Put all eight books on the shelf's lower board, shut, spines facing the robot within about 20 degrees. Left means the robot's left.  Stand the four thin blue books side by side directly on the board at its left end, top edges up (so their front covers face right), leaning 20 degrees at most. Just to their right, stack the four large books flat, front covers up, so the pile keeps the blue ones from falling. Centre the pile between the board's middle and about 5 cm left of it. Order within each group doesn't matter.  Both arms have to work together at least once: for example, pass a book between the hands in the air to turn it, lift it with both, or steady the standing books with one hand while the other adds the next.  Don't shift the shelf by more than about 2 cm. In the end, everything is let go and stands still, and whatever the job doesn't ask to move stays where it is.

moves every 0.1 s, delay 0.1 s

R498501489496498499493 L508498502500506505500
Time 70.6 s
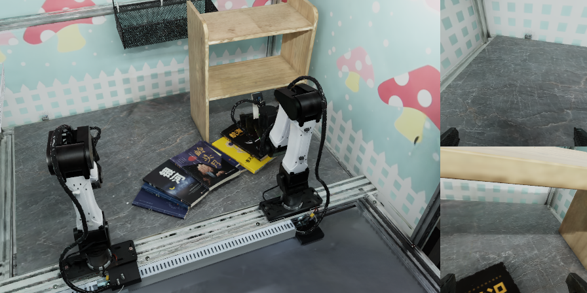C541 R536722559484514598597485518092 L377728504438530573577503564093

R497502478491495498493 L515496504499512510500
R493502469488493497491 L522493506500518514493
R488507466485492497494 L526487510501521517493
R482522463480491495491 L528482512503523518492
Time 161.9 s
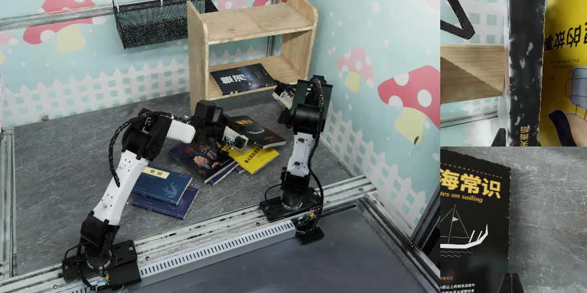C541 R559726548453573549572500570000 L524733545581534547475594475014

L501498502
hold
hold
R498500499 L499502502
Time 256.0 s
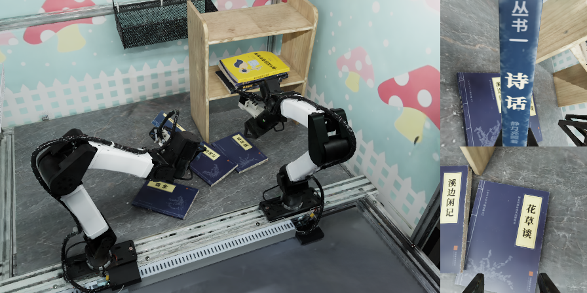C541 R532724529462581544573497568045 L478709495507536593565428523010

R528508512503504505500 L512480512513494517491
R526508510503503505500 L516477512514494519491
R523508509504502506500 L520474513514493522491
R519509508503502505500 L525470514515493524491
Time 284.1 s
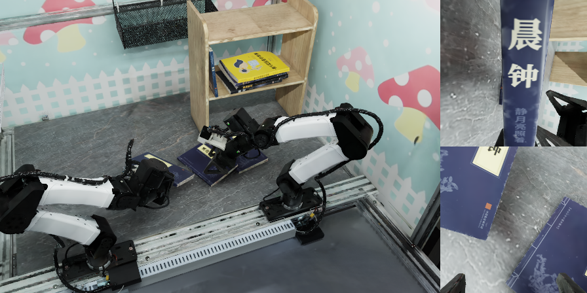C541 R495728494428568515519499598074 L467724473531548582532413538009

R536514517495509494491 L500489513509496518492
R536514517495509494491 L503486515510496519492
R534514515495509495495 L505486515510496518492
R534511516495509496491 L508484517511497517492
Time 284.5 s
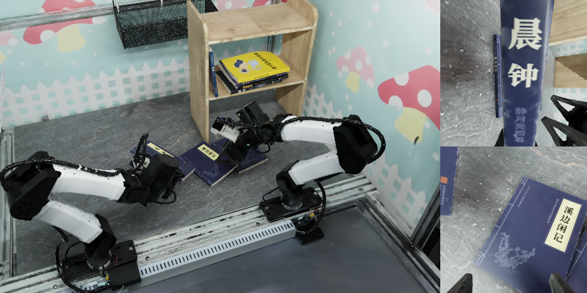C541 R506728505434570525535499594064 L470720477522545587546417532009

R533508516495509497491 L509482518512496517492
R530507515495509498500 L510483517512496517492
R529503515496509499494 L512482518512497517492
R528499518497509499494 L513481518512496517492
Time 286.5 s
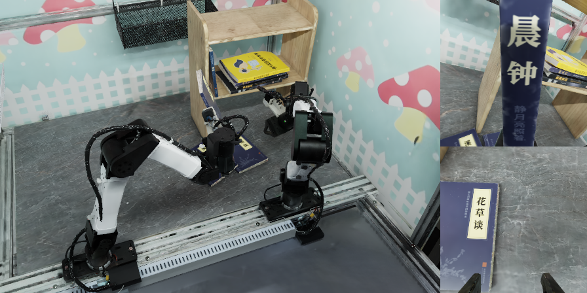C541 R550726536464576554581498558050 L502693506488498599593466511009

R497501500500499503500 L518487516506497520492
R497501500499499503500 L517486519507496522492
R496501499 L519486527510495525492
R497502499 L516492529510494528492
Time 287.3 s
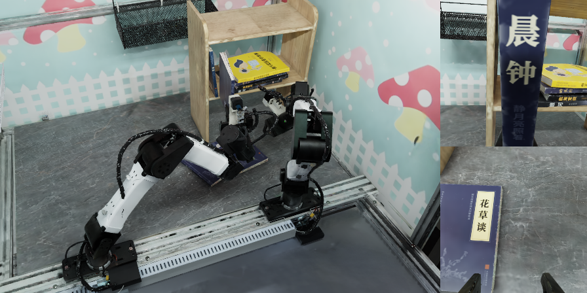C541 R549726536461575554581500559050 L510688520475480595597494524009

L507506519502501508492
L508512518501502508492
L508518515500503508492
L509522512500503507492
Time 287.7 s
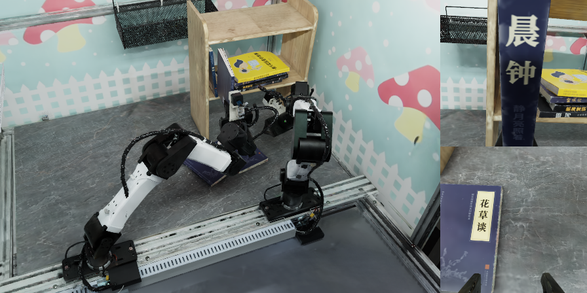C541 R549726536461575554581500559050 L509688524471479593596495529009

L509520510500503506492
L509517510499503506492
L506509511497503504492
L504502513495502502492
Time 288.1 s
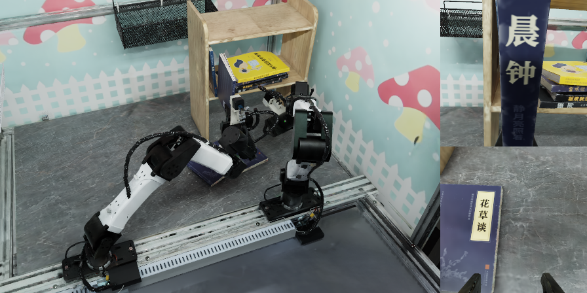C541 R549726536461575554581500559050 L509693526470479593595496529009

L501498517493501501492
L497491520491501499492
L493488526489500498492
L490487530488499496492
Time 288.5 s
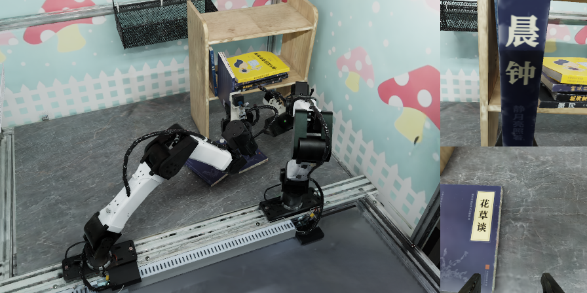C541 R549726536461575554581500559050 L509693530469485594595495531009

L488487534489499496492
L487489535491500496492
L487494535493502497492
L488497534495504498492
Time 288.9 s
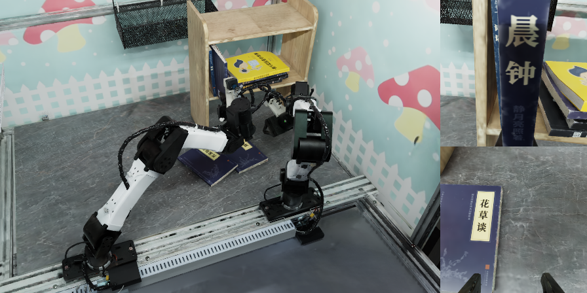C541 R549726536461575554581500559050 L505689540463494593593491537009

L493501527497505500492
L495504523497505500492
L496507521498505499492
L496509521498505499492
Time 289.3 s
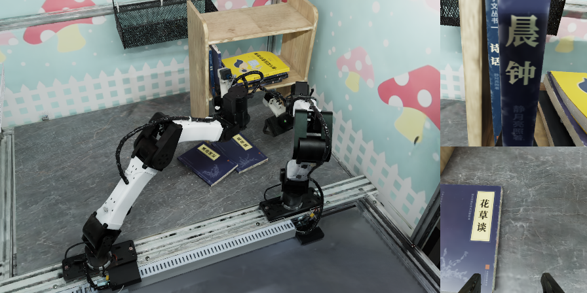C541 R549726536461575554581500559050 L501686547464495593593490536009

L496512520498504500492
L497512518498504500492
L498512514498503500492
L499513513497503500492
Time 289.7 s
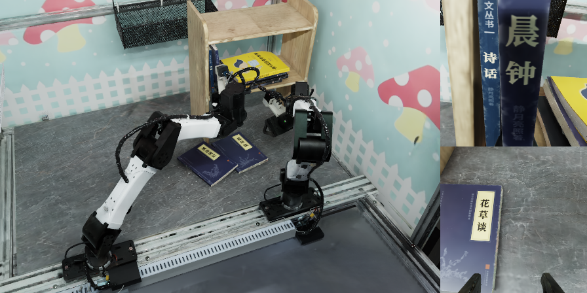C541 R549726536461575553581500559050 L500686551465495594593488534009

L498514514497502501492
L497514515497502501492
L497515515497503501492
L498514512497503501492
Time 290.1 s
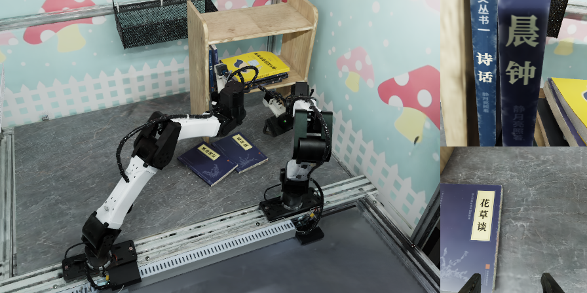C541 R549726536461575553581500559050 L499686553465495594593488534009

L499513510497502501492
L499513508497502501492
L500512507497502501492
L500512506497502501492
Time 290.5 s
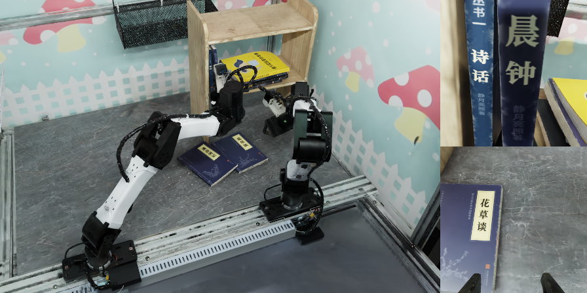C541 R549726536461575553581500559050 L499687555465496594593488534009

L500512507497502501492
L500511506498502502492
L500509505
L501505502
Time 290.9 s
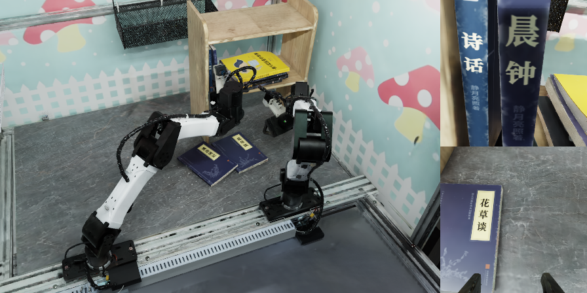C541 R549726536461575553581500559050 L498689556466497594594489533009

L501502500
L502501499
L502501499
L501501499
L502501499
L501501499
L501501499
hold
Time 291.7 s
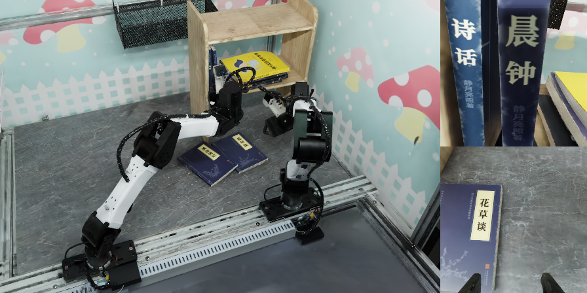C541 R549726536461575553581500559050 L498690556467497594594490533009

hold
L501499499
L501498499
L501498499
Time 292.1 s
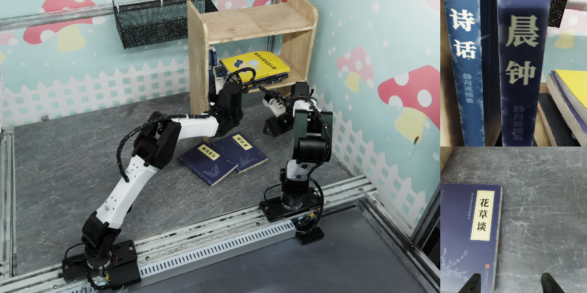C541 R549726536461575553581500559050 L498690556467497594594490533009

L501498499
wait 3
L500500500500500499514
L501502500500500499506
L501502500500500499513
L502503501499499500506
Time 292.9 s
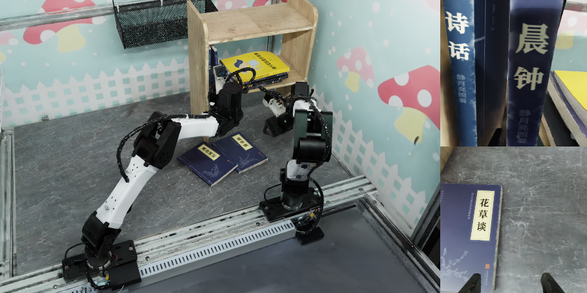C541 R549726536461575553581500559050 L498690556467497594594489532018

L502503499499499500507
L502503497
L504503488
L507502479
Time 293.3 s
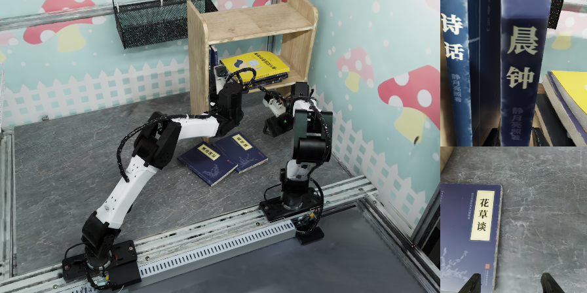C541 R549726536461575553581500559050 L499690556468496595594489531025

L511501466
L512494457
L506482462501497498500
L499478465498499490500
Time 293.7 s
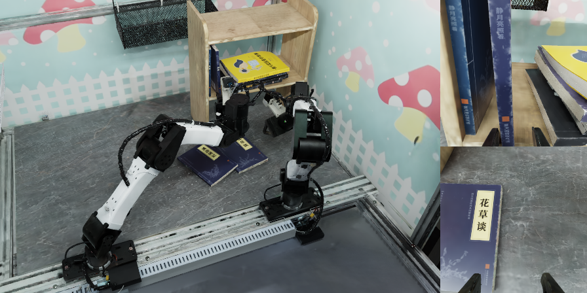C541 R549726536461575553581500559050 L505696547471499596595494529025

L493484467493501485500
R493500495501494502506 L484498467487503482505
R486500490502488504506 L481512467483504481505
R479500485502483505510 L480528468480504481505
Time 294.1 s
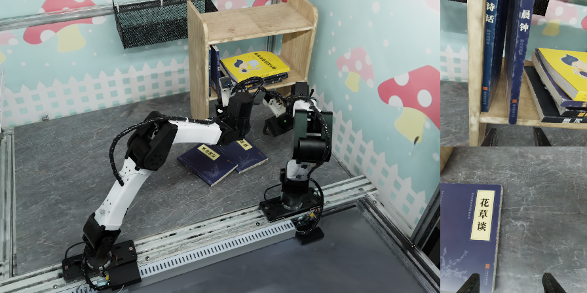C541 R549726536460575553580500560054 L505691537474507596595482526028

R475499482503480507507 L481539468478505482500
R473498480503479508511 L480544467477505483500
R472498478503478509508 L479542467476504483500
R471497478503477509511 L479535467477503482505
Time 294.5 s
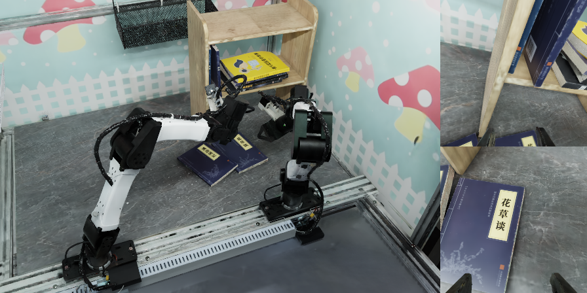C541 R544727532450572548570502571067 L500701528485529594592470525032

R471497477502477509507 L479531467477502481505
R470498476502477509510 L477531468477501482500
R471500475501477510507 L476531469476500482500
R472500475501477510511 L477531468476500483500
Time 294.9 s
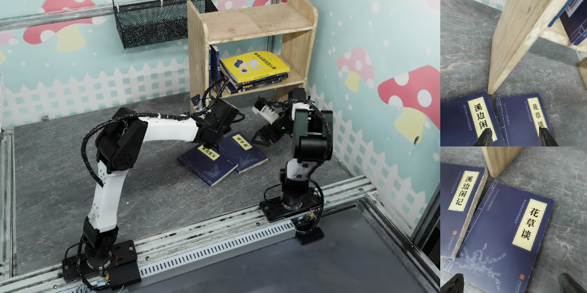C541 R537727528438568539555502584080 L496710519497551586587458528036

R473499475501478510507 L479531467476500483500
R473498474501478511506 L480530466476500483500
R473498473501478511500 L481529466476500483500
R474498473501478511500 L483528467476500484500
